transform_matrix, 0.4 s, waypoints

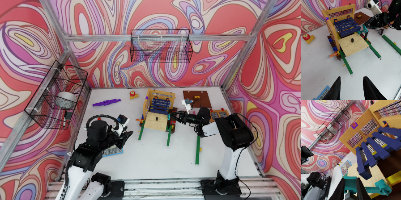R 366 -71 162, 23 97 1, 70 -16 -70, 19. L 215 171 258, 64 -57 -52, -66 -75 1, 33. Camera -119 63 905, 63 -1 -77, -2 -100 -1
right matrix: 0.676 0.699 0.234 0.366 -0.174 -0.158 0.972 -0.071 0.716 -0.698 0.015 0.162; gripper: 0.019
left matrix: 0.396 -0.658 0.640 0.215 -0.331 -0.752 -0.570 0.171 0.857 0.014 -0.516 0.258; gripper: 0.033

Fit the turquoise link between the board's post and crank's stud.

right matrix: 0.578 0.783 0.231 0.361 -0.148 -0.178 0.973 -0.070 0.803 -0.596 0.013 0.157; gripper: 0.000
left matrix: 0.396 -0.657 0.641 0.215 -0.331 -0.753 -0.568 0.171 0.857 0.013 -0.516 0.258; gripper: 0.034
